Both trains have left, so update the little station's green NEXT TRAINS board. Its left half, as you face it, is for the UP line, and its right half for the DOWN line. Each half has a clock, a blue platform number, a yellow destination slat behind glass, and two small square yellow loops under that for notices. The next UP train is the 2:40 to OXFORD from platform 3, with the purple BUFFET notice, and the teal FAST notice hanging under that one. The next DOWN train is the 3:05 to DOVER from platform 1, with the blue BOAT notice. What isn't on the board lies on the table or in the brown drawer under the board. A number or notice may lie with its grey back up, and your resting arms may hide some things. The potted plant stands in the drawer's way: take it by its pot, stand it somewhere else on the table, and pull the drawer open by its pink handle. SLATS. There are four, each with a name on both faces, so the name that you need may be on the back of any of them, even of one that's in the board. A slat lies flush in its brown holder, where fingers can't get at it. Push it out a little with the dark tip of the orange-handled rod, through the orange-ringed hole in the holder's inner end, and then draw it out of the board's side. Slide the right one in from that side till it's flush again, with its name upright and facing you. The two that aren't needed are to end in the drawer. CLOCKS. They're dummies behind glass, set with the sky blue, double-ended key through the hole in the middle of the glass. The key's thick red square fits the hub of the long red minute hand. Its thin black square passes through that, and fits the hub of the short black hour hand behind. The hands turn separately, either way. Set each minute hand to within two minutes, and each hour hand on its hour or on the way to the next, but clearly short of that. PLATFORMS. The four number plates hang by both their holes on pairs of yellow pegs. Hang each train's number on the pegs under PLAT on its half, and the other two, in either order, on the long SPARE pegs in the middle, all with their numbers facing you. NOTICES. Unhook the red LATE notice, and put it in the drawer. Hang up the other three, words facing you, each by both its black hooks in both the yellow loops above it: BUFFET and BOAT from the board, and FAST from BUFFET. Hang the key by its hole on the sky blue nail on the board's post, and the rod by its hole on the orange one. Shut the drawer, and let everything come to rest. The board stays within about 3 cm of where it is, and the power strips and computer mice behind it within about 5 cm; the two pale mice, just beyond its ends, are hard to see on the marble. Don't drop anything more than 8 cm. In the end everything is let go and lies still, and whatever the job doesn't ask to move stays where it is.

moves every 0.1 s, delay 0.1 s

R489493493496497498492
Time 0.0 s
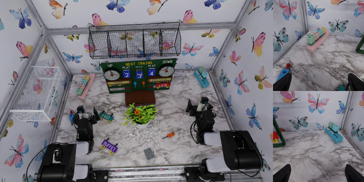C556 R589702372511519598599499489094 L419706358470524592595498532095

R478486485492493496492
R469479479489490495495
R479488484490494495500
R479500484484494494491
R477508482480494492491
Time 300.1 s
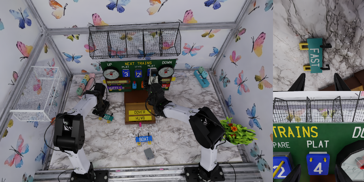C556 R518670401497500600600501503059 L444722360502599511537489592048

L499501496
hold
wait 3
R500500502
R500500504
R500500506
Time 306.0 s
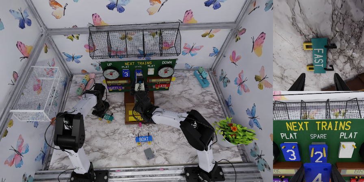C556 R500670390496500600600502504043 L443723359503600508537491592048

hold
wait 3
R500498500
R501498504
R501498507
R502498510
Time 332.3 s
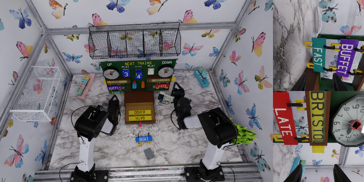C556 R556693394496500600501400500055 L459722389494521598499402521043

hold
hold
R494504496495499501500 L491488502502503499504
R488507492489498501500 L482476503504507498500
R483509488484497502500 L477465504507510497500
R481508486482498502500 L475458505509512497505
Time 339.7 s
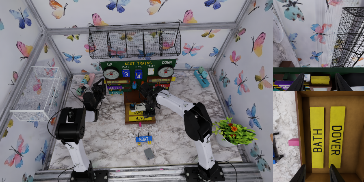C556 R510720356477597499497500600042 L443694403523501597500400501051

L500499500500500500467
L500499500500500500467
L500499500500500500482
L500500500500500500490
L500500500500500500490
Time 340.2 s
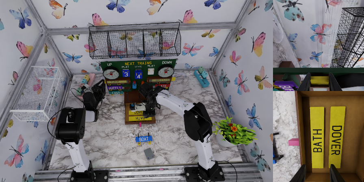C556 R510720356477597499497500600042 L443694403523501597500400501029

L500500500500500500490
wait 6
L494500500
L488500500500499500490
L484500500
L481499500
L481499500
L488500499
L490500499
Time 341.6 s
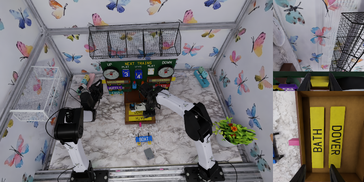C556 R510720356477597499497500600042 L439694403522501597500400501029

L489500500
L487499500
L487499500
L488499500
L491499500
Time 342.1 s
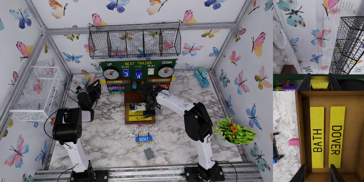C556 R510720356477597499497500600042 L435694403522501598499400501029

L494499500
L496499500
L497499500
L497499500
hold
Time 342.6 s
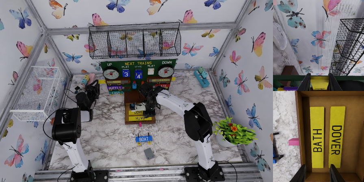C556 R510720356477597499497500600042 L433694403522501598499400501029

hold
hold
hold
L500500500500500500520
L500500500500500500520
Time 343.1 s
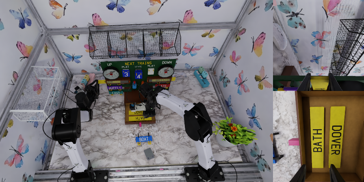C556 R510720356477597499497500600042 L433694403522501598499400501031

L500500500500500500514
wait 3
L506500500500495500500
L511500500500491500500
L510500500500490500500
L512500499500489500500
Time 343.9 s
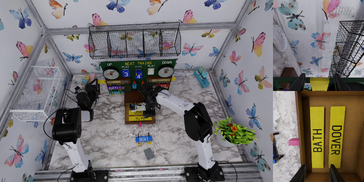C556 R510720356477597499497500600042 L434694404519501598499400501048

L505500498500487500500
L503500497500486500500
L501500496500485500500
L502500495500485500500
L504500495500486500500
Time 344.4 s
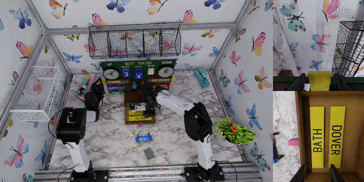C556 R510720356477597499497500600042 L439694405507501600499400501048

L501500495500488501500
L497500495500491501500
L495500496500493501500
L496500496500496501500
L498500496500497501500
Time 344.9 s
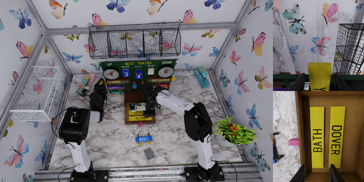C556 R510720356477597499497500600042 L441694404498501600499400501048

L499500496
L500498496
L500496498
L501494499
L501493499
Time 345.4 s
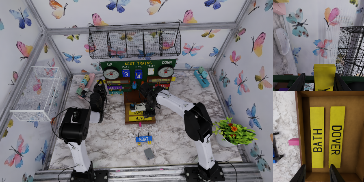C556 R510720356477597499497500600042 L439696403495502600500400502048

L501494499
L501494499
L501495500
L501497500
hold
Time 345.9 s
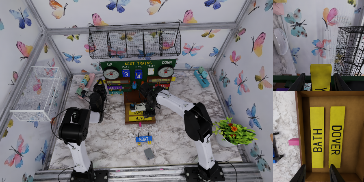C556 R510720356477597499497500600042 L439695403495501600500400501048

hold
hold
L501499500500500500470
L501499500500500500470
L500500500500500500484
L500500500500500499490
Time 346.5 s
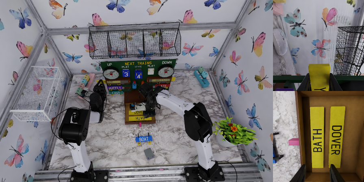C556 R510720356477597499497500600042 L439694403494501600500400501029

L500500500500500499490
L500500500500500499490
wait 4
R497510500
R495517499
R495520499
R494521499
R493521500
R493522500
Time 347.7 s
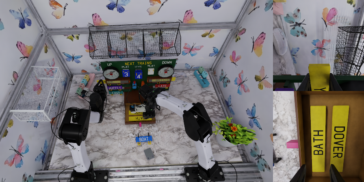C556 R509723355477597500497499600042 L439694403495501600500400501029

R494522500
R496521500
R497522499497501498500
R498522498497501498500
R498523498497501498500
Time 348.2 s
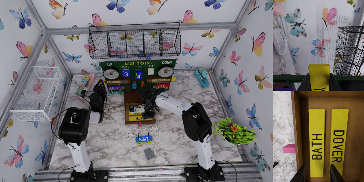C556 R508725356475597502496497600042 L439694403495501600500400501029

R497524497497501498500
R497525498497501498500
R497524497497501498500
R498521497497501498500
R499519497497501498500
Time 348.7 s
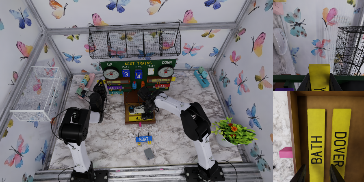C556 R507727356475597502496497600042 L439694403495501600500400501029

R499517497497501498500
R499518497497501498500
R500518497497501497500
R500515497497501498500
R500509498
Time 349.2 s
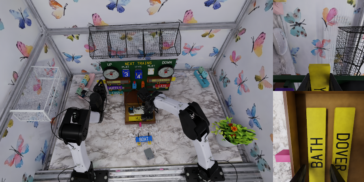C556 R507730356476597500497499600042 L439694403495501600500400501029

R500502499
hold
hold
R500499500500500500476
R500499500500499500476
